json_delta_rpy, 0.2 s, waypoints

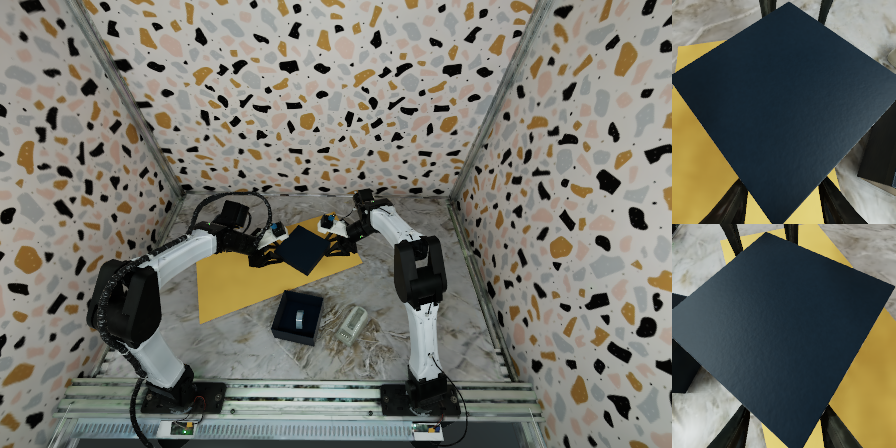R 406 -56 116, -9 78 -62, 100 9 -4, 49. L 373 98 126, 22 -66 -71, -96 -29 -3, 50. Camera -125 -69 879, 63 -1 -77, 0 -100 2

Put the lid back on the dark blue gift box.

{"right": {"position": {"x": -67.4, "y": 16.5, "z": 22.6}, "rotation": {"roll": 5.1, "pitch": -4.7, "yaw": 7.8}}, "left": {"position": {"x": -60.2, "y": -23.4, "z": 22.0}, "rotation": {"roll": -3.2, "pitch": -5.7, "yaw": 3.2}}}
